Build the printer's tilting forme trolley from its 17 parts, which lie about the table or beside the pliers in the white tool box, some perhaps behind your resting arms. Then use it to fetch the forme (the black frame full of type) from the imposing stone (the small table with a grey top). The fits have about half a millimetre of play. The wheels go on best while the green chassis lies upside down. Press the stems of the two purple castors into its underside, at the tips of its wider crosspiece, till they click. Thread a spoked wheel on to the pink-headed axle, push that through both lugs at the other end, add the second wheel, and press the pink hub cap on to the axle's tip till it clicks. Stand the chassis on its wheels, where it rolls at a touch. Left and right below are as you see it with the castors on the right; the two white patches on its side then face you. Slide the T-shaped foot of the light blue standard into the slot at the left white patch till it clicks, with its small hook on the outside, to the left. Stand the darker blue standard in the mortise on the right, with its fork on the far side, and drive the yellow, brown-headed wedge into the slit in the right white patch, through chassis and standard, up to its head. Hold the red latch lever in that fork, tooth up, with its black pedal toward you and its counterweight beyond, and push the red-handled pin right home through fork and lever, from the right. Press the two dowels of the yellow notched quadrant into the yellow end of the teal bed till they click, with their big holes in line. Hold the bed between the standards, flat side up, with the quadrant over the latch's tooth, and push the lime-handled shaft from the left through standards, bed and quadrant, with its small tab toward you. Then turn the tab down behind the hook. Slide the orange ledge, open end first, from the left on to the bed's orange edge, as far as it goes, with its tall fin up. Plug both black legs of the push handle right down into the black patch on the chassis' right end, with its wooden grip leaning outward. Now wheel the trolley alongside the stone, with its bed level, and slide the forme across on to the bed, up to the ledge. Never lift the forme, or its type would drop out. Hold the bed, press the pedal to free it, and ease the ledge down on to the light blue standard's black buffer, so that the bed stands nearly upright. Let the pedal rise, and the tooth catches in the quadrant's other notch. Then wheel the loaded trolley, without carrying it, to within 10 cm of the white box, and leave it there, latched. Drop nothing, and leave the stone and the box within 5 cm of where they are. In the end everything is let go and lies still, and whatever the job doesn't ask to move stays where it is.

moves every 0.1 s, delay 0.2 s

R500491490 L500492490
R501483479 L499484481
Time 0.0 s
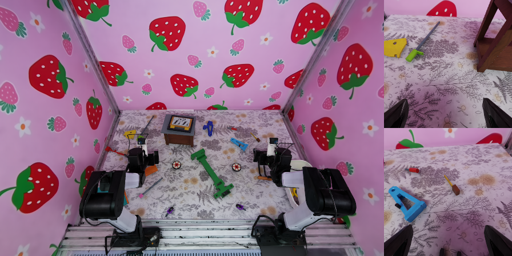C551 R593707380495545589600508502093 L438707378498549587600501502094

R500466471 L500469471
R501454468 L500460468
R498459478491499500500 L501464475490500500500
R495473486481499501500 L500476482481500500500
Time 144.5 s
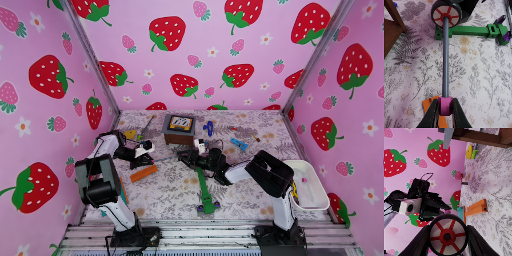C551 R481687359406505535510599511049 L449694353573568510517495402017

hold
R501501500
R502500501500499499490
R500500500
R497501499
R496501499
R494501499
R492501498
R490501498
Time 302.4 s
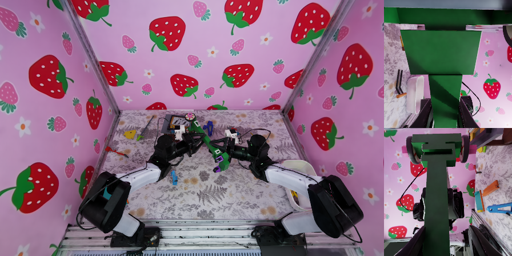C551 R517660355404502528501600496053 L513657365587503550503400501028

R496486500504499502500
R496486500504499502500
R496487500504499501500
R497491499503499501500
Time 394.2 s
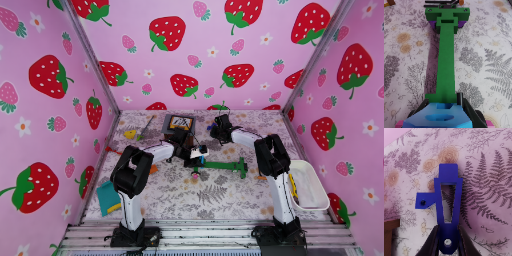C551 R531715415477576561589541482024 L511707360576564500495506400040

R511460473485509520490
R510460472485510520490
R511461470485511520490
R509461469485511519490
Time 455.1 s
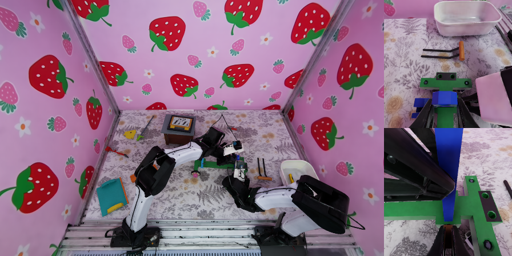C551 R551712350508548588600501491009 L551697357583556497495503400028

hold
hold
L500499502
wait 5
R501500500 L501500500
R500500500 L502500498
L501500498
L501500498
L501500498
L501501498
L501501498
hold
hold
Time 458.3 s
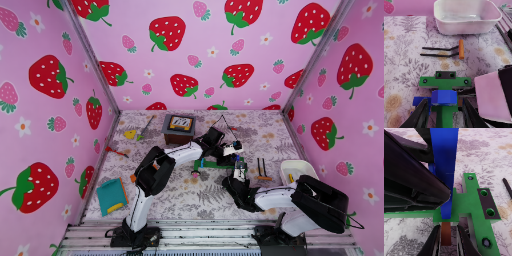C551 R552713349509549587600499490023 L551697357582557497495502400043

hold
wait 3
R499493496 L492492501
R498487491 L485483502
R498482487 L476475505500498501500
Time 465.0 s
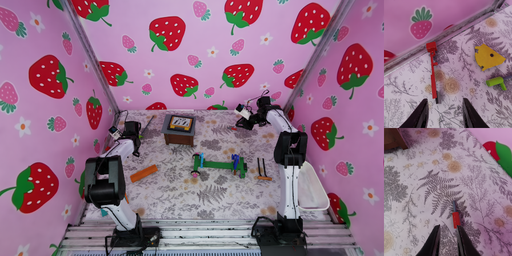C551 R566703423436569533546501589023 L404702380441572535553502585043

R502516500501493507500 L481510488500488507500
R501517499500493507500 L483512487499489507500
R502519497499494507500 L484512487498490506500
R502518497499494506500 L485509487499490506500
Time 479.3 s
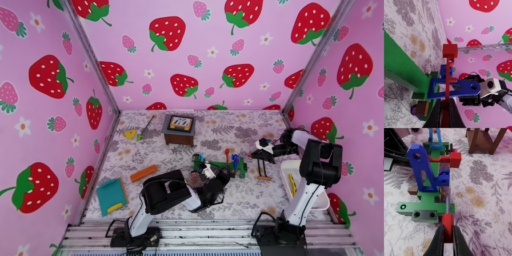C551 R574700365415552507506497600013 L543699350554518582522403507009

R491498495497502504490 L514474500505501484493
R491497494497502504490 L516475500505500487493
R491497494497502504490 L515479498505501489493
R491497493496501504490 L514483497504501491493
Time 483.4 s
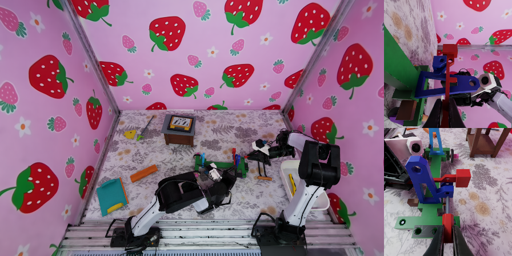C551 R569700364413549507508500600014 L551698350557505582506400503009

L504496500
L503496500
L501498501
hold
hold
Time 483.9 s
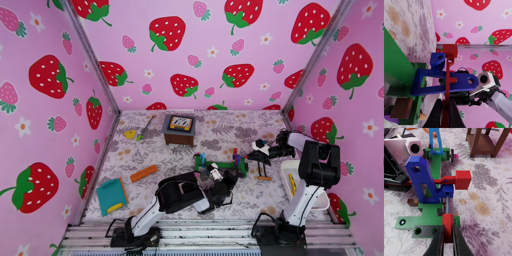C551 R569700364413549507508500600014 L553697350557505582504400503009

hold
hold
hold
hold
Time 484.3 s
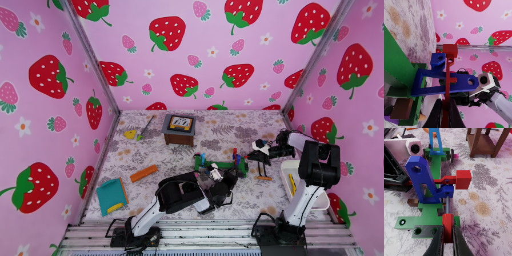C551 R569700364413549507508500600014 L553697350557505582504400504009

L500500500
hold
L500501500
L500502500
L500503500
L500504500
L500503500
L500502500
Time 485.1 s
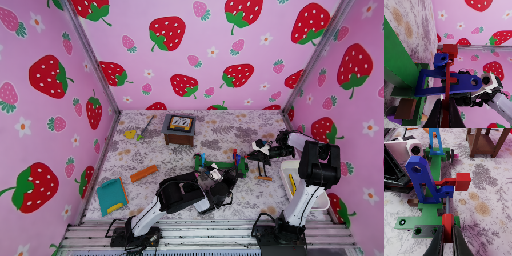C551 R569700364413549507508500600014 L553698350557506582505400504009

hold
L500496500
L500494500
L500494500
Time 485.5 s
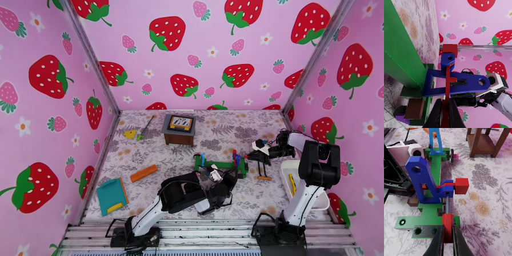C551 R569700364413549507508500600014 L553701350556507582506400504009

L500495500
L500497500
hold
hold
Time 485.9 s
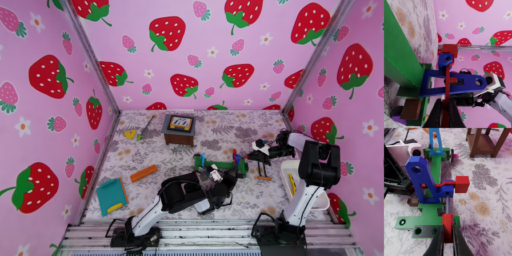C551 R569700364413549507508500600014 L553699350557505582504400504009

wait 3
L500503500
L500506501
L500506501
L499506501
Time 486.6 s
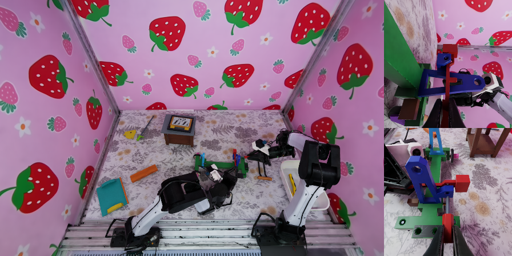C551 R569701364413549507508500600014 L553699350557505582503400503009

L499503500
hold
hold
hold
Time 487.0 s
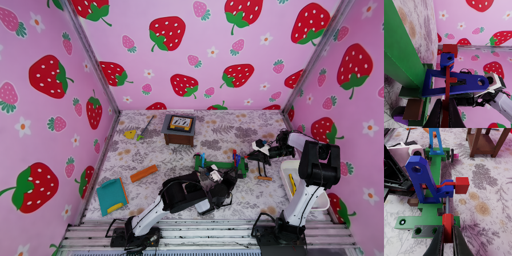C551 R569701364413549507508500600014 L553700350557505582503400503009

L500502500
L500502500
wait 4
R498501500
R497502500
R497502500
R498501501
R500500502
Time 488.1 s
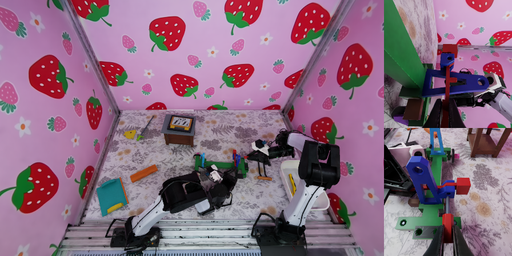C551 R569701364413549507508500600014 L553701350557504582503400503009

R500500503
R500501502
R500501502
R500500502
hold
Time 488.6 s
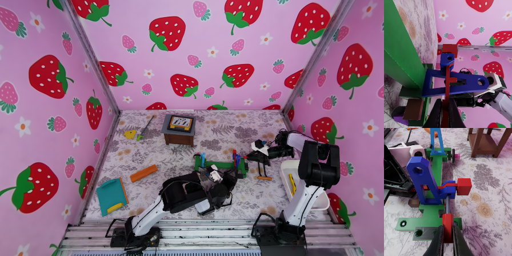C551 R569701364413549507508500600014 L553701350557504582503400503009

hold
hold
hold
hold
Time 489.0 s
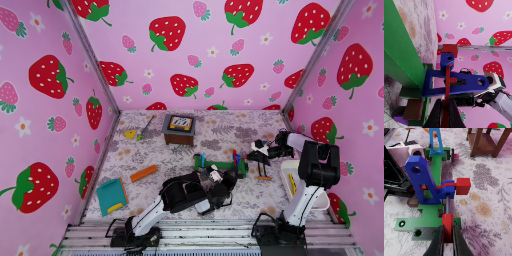C551 R569701364413549507508500600013 L553701350557504582503400503009

hold
R499500500
R498500500
R497500500
R496500500
R495500500
R493501500
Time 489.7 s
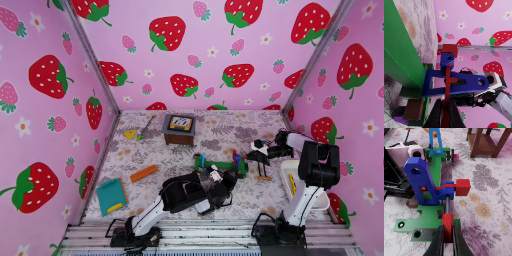C551 R568701364413550507508499600013 L553701350557504582503400503009

R492501501
R494501501
R496501500
hold
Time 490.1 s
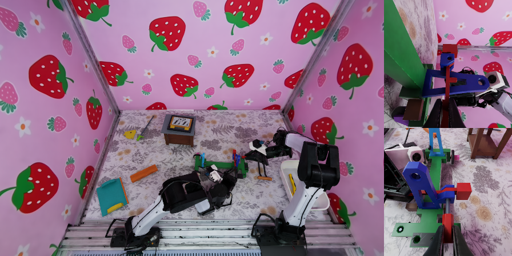C551 R566701364414550507507499600013 L552701350556505583503400503009

hold
hold
hold
hold
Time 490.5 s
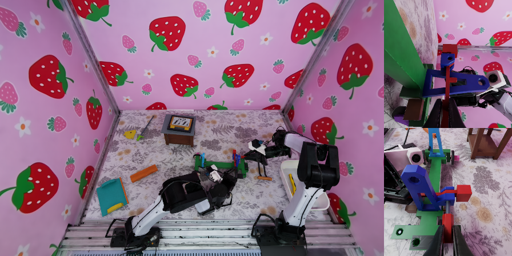C551 R565701364414550507508499600013 L552701350556505583503400503009

hold
hold
hold
R500501500
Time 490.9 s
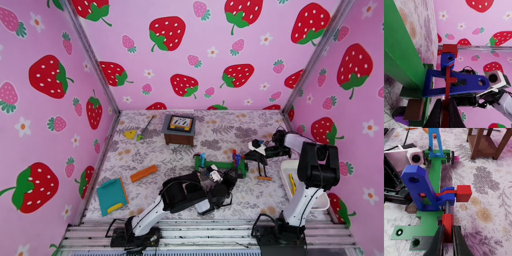C551 R565701364413549507508499600013 L552701350556505583503400503009

R500502500
R500502500500501499490
R500502500
R500502501
R499502501
R497502501
R496502501
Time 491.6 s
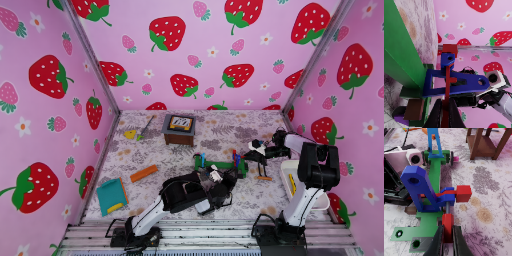C551 R565701364413549508509499600014 L552701350556505583503400503009

R494502501
R492502501
R494502500
R497502500
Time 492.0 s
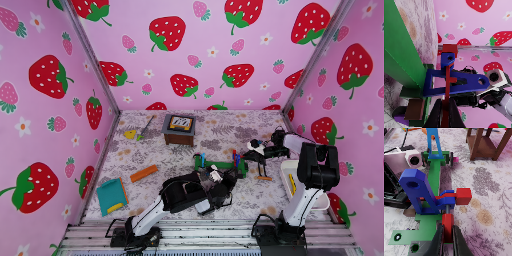C551 R563701365413549508509499600014 L552701350556505583503400503009

hold
R501502500
hold
hold
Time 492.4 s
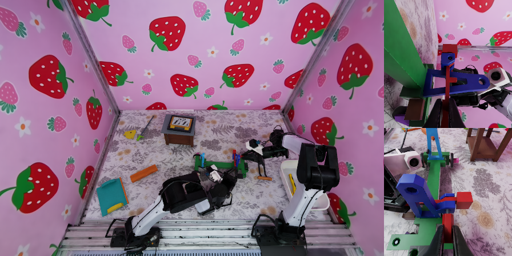C551 R562701365413549508509499600014 L552701350556505583504400503009

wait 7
R497501500
R495500501500499498490
R493500501
R494500501
R495499500
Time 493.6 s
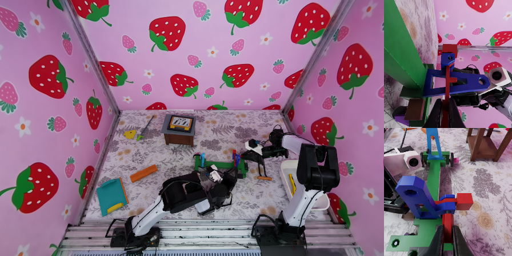C551 R561701365414550508509498600013 L552701350556505583504400503009

R497499499
R497499499
R499500499
R501500500
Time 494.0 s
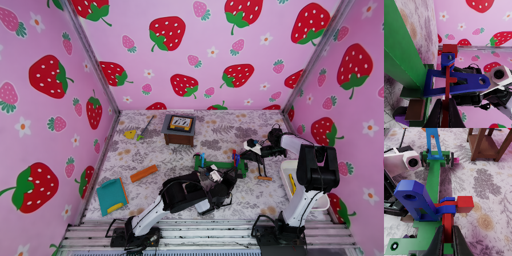C551 R561701365415552508508498600013 L552701350556505583504400503009

hold
R501501500
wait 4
R498500500 L505499496500503500493
R496500499 L508499493500505500493
R494499499500499501490 L510499491500506500493
R494499499 L510499491500506500493
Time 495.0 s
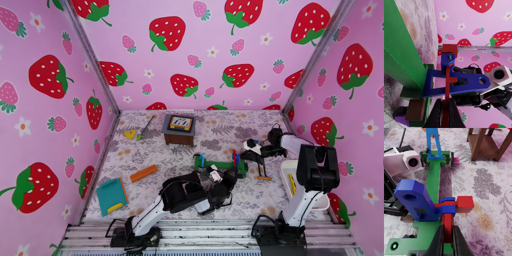C551 R561701365415552508508498600013 L552701350556505583504400503009

R494499499 L509499492500506500493
R496500500 L507499494500505500493
R497500500 L505499496500504500493
R498500500 L503499498500503500493
L503499498
R499500500500500501490 L501500500500501500493
R500501500 L499500501500500500493
L499499501
L500499501
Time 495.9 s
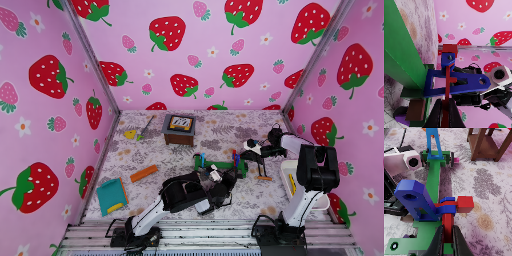C551 R561701365415552508508498600013 L552701351556505582504400503009

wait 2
R500501500499500500515 L500500500500500500515
R500501500500500500515 L500501500500500500515
R500500500500500500513 L500501500500500500512
L499502501
L498503501
L498503502
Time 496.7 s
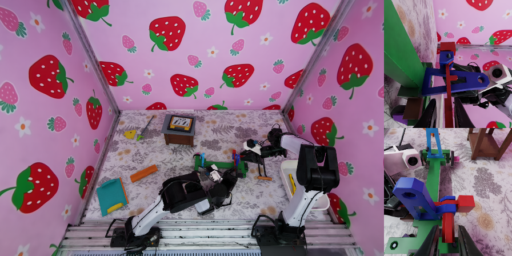C551 R561701365415552508508498600027 L553700350558504582503400503022

L498503502
L498503502
L498503502
L498503501
L498503501
L499503501
L499503501
L499503501
L499502500
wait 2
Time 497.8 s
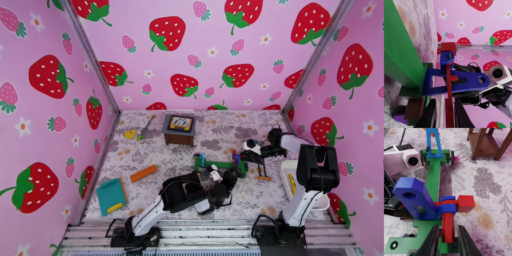C551 R561701365415552508508498600027 L553701350557504582503400503022

hold
R504493500 L494500490
R508487499 L487500480
R511481499 L482498472
R514476500 L483488468501500497500
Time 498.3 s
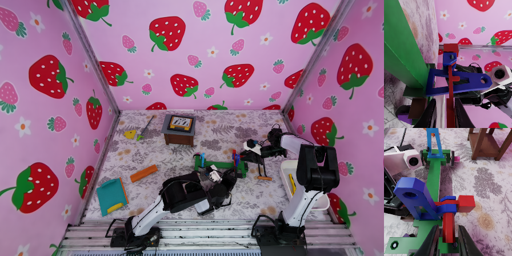C551 R561701364415552507508498600027 L551703350557507582505400504022

R512476499499501499500 L488468479503499496500
R509478496497502498500 L490452492504498496500
R505481494495503496500 L492439506505497497500
R504483494495504493500 L492441512504496502500
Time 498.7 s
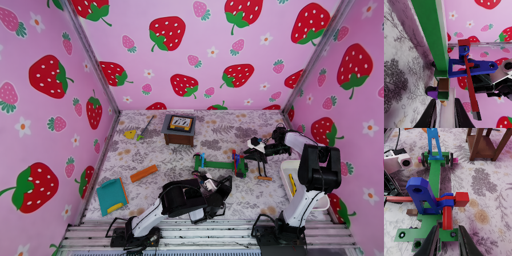C551 R564697365415552508509500600027 L545706341557512582512401506022

R504486497496504493500 L493461511503497504500
R505489498496505492500 L490468511502497507500
R505492498495505492500 L489470510501498509500
R505492498495505492500 L487462511501497509500
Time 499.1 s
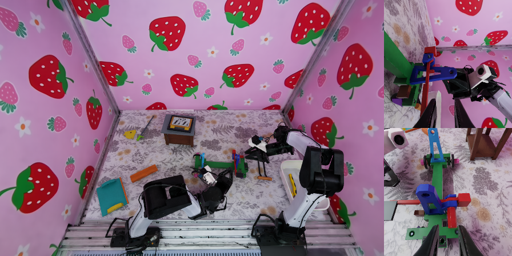C551 R565694363416554508511504599027 L543690343554507584510401502022

R504492497495506492500 L483454511502497508500
R504492497495506491500 L481456510502498509500
R504492496495506491500 L479458510502498511500
R503494497496505492500 L486469507501499508500
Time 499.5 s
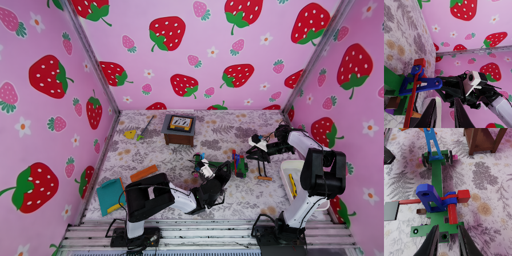C551 R566693362419558509516508598027 L539679347550510586518402501022

R504494496496506492500 L484470508501499509500
R504494495495507491500 L481470509501499510500
R505494494494507490500 L474462512501498512500
R504495495496506492500 L482464508502499507500
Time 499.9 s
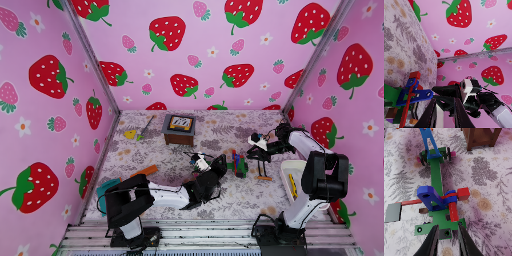C551 R566691362422562510521511597027 L532671350546515588528404501022

R505497495495507492500 L483469512502500509500
R506496494494508491500 L480480518501499514500
R506495494494509491500 L477482522500499516500
R506494494494510490500 L476478527501498516500
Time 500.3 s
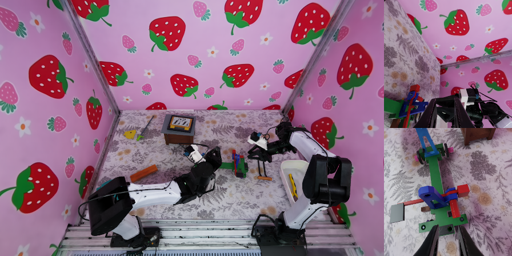C551 R567690361426567511527514595027 L525664354541518590538408501022

R507494493494511490500 L478480528501499516500
R507496493495510490500 L481485526500500515500
R507496493495511490500 L480489527499500516500
R508496494495511491500 L480491528499501516500
